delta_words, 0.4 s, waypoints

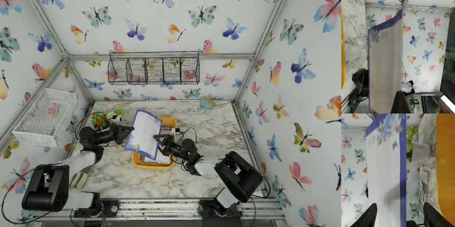R -77 698 393, -89 2 46, 1 100 -2, 69. L -196 624 414, 96 -7 28, -8 -100 2, 1. Camera 901, -1 77 63, 100 1 0

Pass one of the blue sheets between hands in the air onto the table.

R right 0 tipaway 0 close 42 L tipaway 0 close 1
